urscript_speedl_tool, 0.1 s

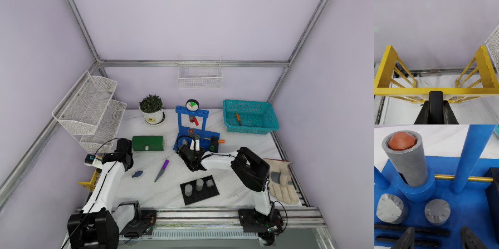R 52 810 478, 11 57 81, 99 0 -14, 55. L -403 706 292, -82 57 5, 5 -2 100, 14. Camera 869, 0 77 63, 100 0 0

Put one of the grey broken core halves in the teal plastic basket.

speedl(in_tool([0.000, 0.000, 0.000, 0.00, 0.00, 0.00]), a=5) # right
rq_move(106) # right
speedl(in_tool([0.000, 0.000, 0.000, 0.00, 0.00, 0.00]), a=5) # left
rq_move(255) # left
